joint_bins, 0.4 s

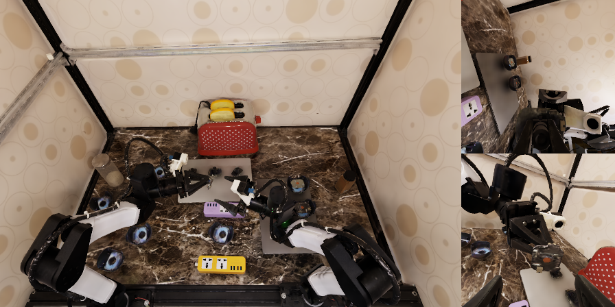R joints 29 78 22 59 -36 -11, 275 -44 218, 43 90 5, 88 -43 22, 76. L joints -26 92 42 42 54 -72, 317 18 215, 20 -98 -8, -17 -11 98, 15. Camera -110 -72 903, 61 0 -79, -4 -100 -3

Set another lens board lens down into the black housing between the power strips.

139 143 143 128 138 126 206 128 129 126 136 127 122 0
